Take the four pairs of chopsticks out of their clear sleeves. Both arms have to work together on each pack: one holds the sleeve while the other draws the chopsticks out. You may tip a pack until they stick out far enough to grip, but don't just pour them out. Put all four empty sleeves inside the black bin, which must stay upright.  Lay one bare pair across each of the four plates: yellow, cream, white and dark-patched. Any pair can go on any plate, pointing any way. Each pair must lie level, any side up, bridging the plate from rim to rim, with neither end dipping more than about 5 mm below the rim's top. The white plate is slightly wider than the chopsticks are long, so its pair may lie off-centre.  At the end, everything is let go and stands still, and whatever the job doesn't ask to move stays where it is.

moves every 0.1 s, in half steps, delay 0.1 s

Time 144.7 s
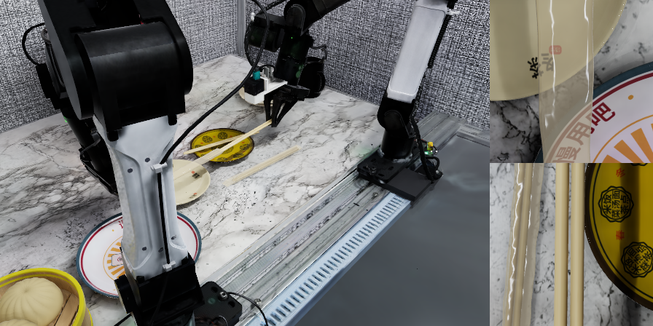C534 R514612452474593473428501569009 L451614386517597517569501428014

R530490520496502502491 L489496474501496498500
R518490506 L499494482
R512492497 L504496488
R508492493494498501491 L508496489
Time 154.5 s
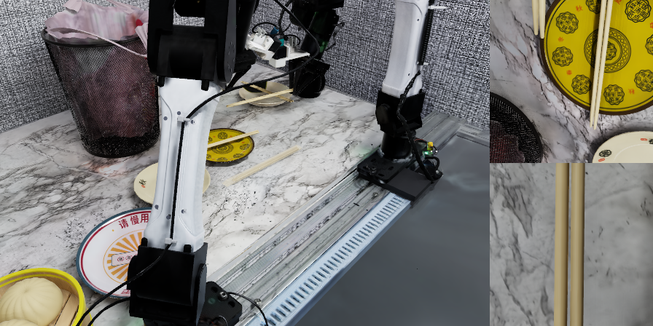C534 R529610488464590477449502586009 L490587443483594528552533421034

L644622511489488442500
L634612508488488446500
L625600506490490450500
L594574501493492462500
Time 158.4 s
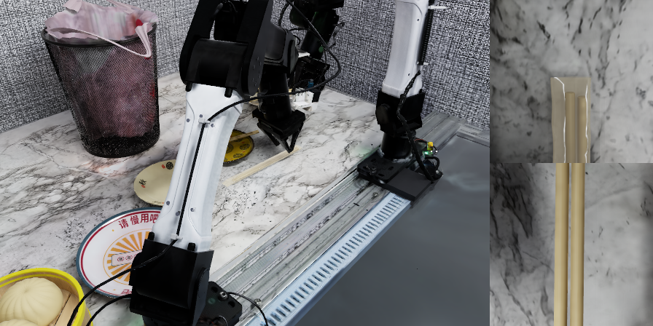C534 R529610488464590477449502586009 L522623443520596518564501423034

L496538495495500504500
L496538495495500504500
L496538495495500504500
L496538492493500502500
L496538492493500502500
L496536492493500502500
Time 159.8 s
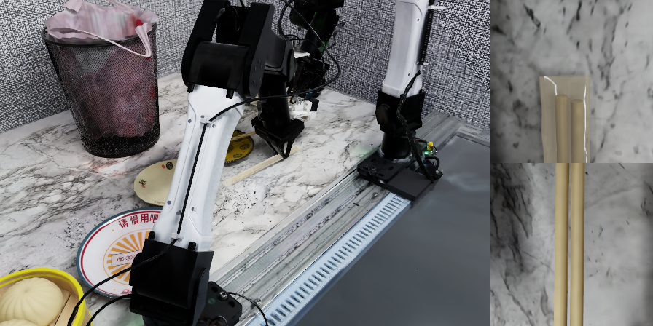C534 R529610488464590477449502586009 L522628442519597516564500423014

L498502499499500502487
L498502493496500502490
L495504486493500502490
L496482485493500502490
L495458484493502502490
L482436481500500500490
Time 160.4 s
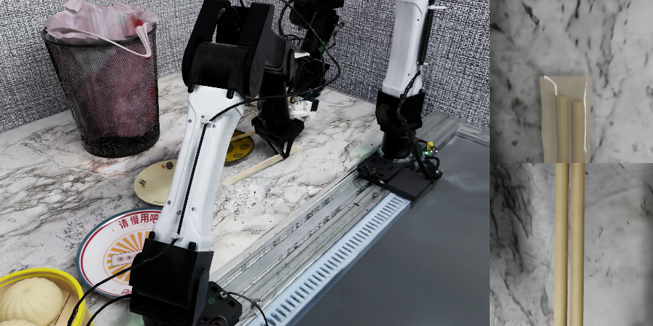C534 R529610488464590477449502586009 L522627441518597514564499423014

L469418482510500497490
L438420459515498496490
L417418440518498496490
R502500501 L406428425516498495490
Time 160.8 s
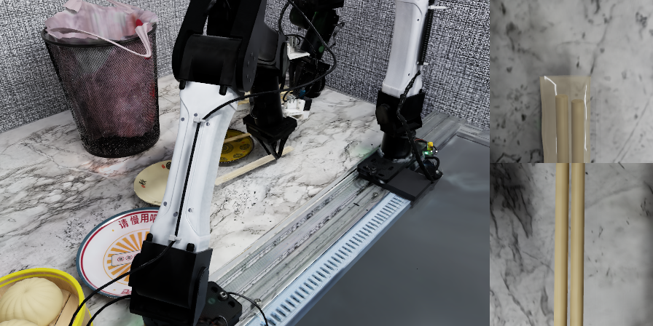C534 R529610488464590477449502586009 L515623435517598511565498424014

R500500503502498501491 L406440422515500496490
R502504484502492501491 L411452418512500497490
R504508465504488501491 L415458416511498496490
R512516427504480501491 L435460436511498496490
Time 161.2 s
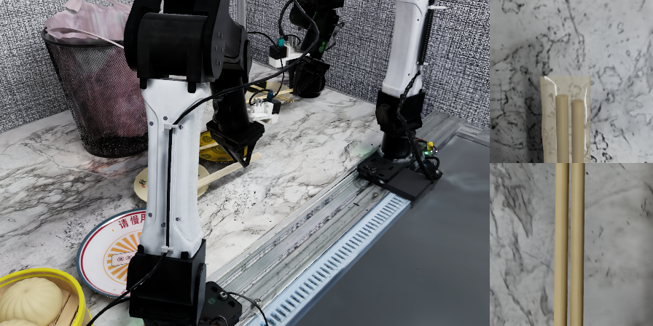C534 R529610488464590476448502585009 L497618419515598512569498427014

R518520393503474502491 L452464454512498494490
R517518380503470502491 L483468480512500494490
R515518384503470502491 L500474490509500494490
R507514408502474501491 L510476500509502494490
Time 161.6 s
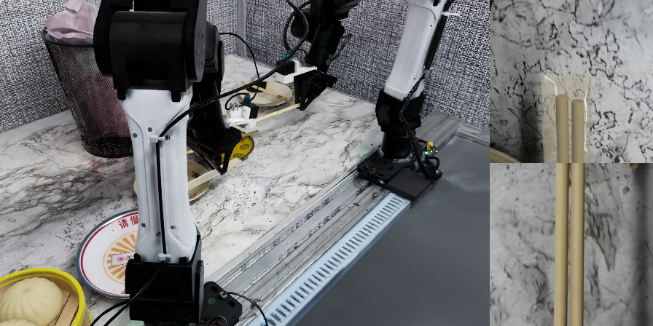C534 R532613471468590471437503578009 L488616411514598514571499430014

R500510430502478501491 L509476502509502494490
R496506462502488501491 L509476502509502494490
R500506480 L510476500509502494490
R502504491 L509480502508502493490
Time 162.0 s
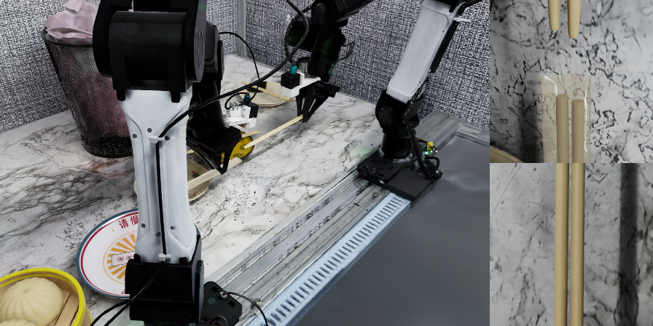C534 R532615461472591468428502569009 L488615411515598514571500430014

R503502492 L507486500505502496490
R503502492 L504496501
R503502492
R504502495
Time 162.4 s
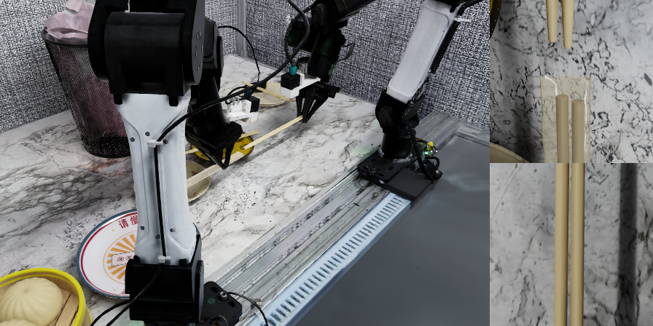C534 R532615460472591468428502569009 L489613412517597517571500429014

R502502497
hold
hold
hold
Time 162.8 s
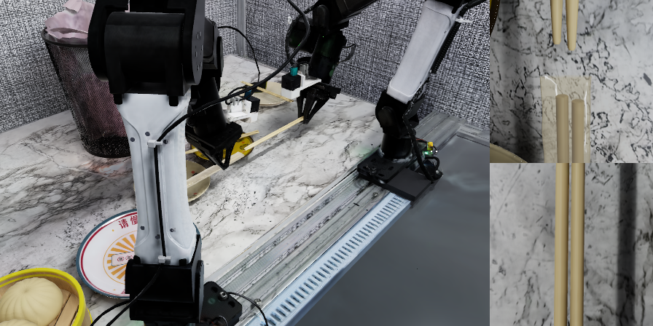C534 R532615460471591469429502570009 L489613412517597517571500429014

hold
L500500503
hold
L499500504
L498500506
L498500506
L500500507
L501500506
L501500506
L500500507
L500500507
L499502504
L499504502
L498506499
L500504500
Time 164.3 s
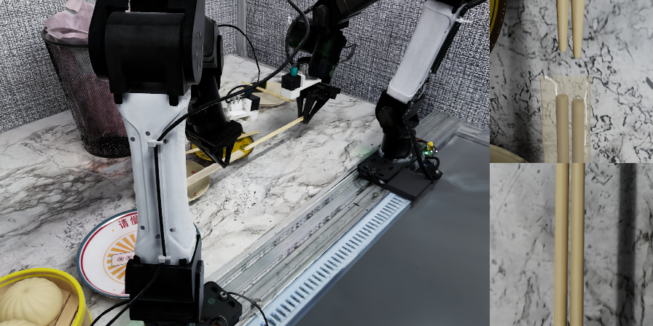C534 R532615460471591469429502570009 L489613412517597518571500429014

hold
hold
hold
hold
L500502500
L498502499
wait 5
L500502500
L500504500
L500504500
L498504499
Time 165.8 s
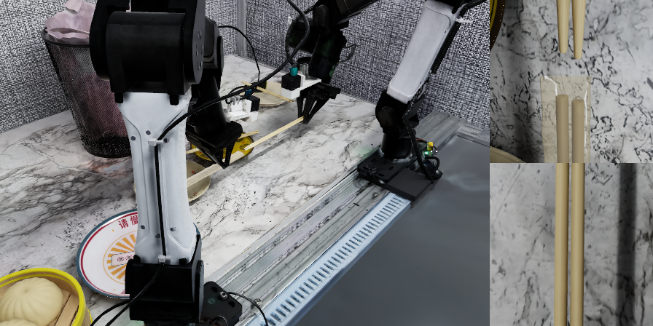C534 R532615460471591469429502570009 L489613412517597517571500429014

L498504499
L500504497
L500504497
L500504497
L500504497
L498504496
L500502497
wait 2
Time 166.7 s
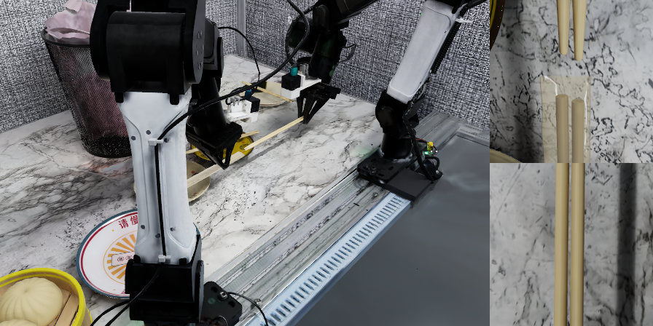C534 R532615460471591469429502570009 L489614413517597517571500429014

hold
R498500499
R495500496
R495500494
R494500495
R495500496
R494500498
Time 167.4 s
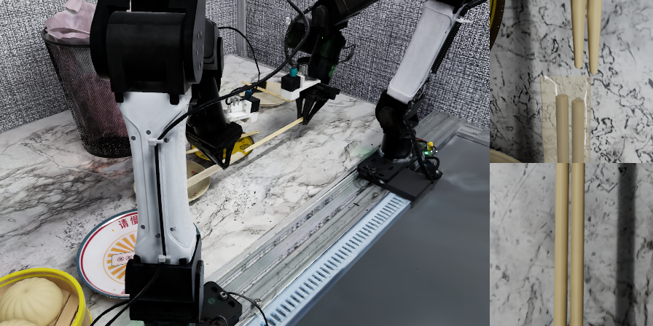C534 R532615459472591468427502569009 L489614413517597517571500429014

R492500497
R492500497
R492500497
R492500497
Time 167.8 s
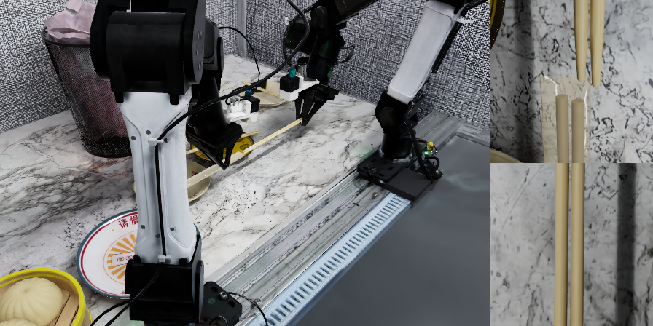C534 R531615458472591468427502569009 L489614413517597517571500429014

R491500498
R491500498
R491500498
R491500498
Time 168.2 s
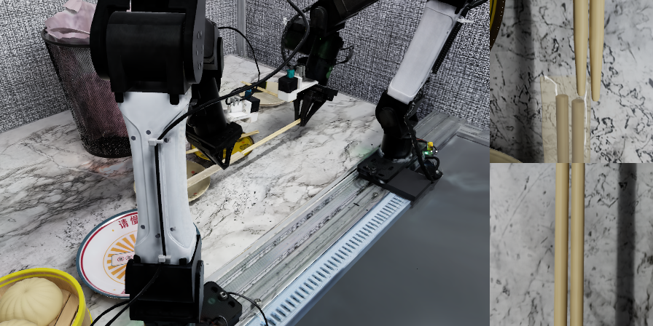C534 R530615457472591468427502569009 L489614413517597517571500429014

R493500500
R496500502
hold
hold
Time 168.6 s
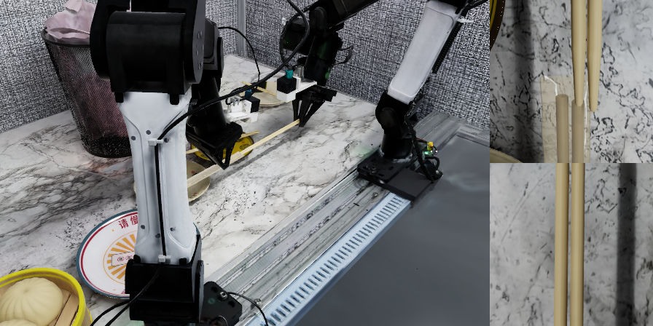C534 R529615456472591468427502569009 L489614413517597517571500429014

hold
hold
hold
hold
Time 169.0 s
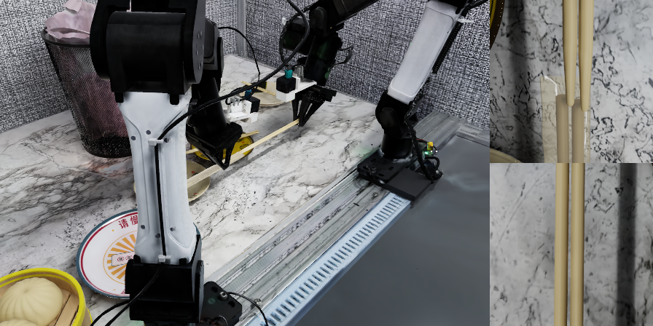C534 R529615457472591468428502570009 L489614412517597517571500429014

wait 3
L495500496
L492500491501504498490
L484500481
L478500473501502498490
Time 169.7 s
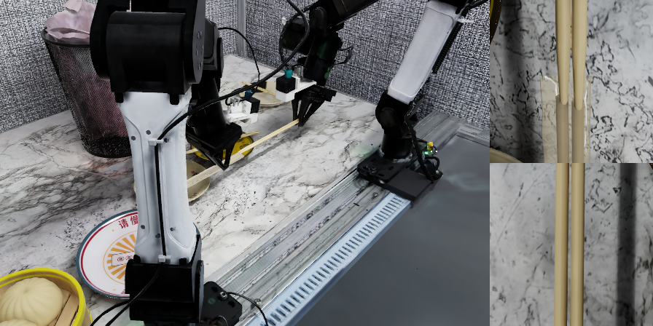C534 R529615457471591469428502570009 L488614412517597516570500429014

L484490475
L492478481507500498490
L499476492507500498490
L499480494507500498490
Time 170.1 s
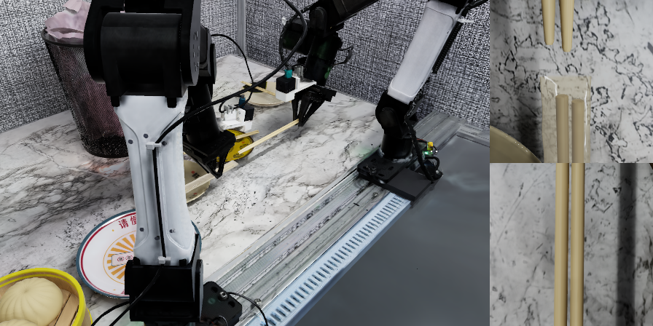C534 R529615457471591469428502570009 L486615408516598515570499429014

L498486496
L498488496
L498486499
L500486500
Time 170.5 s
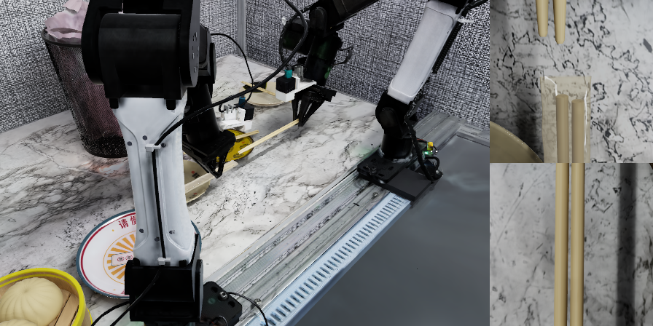C534 R529615457471591469428502570009 L486615407516597515570499429014

L499486502
L502492501
hold
hold
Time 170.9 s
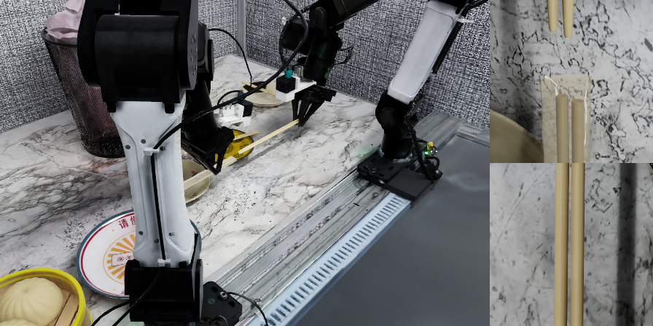C534 R529615457471591469428502570009 L485613407516597518570501429014

hold
hold
hold
hold
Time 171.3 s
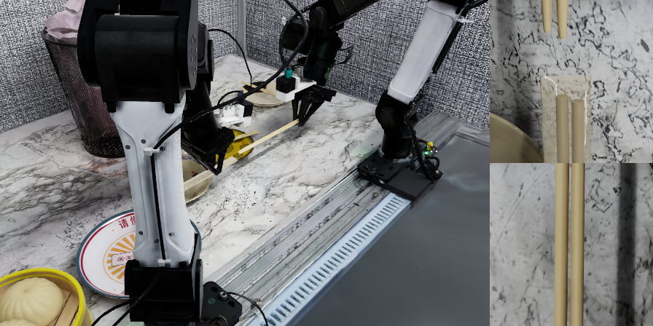C534 R529615457471591469428502570009 L486613407517597517570500429014

L501500506
L500500510
L499498514
L500498520
L500498520
L501500516
L500502510
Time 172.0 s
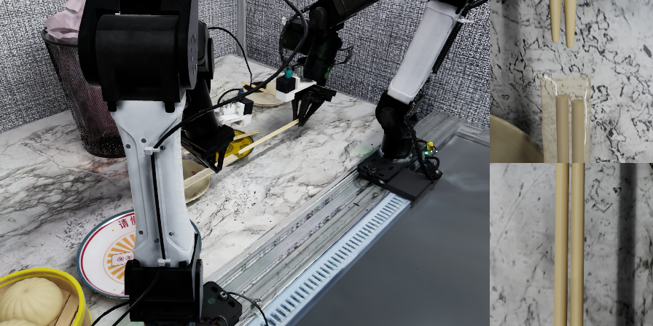C534 R529615457471591469428502570009 L486612408517597518570501429014

L500502510
L500502510
L500502510
L500502507
hold
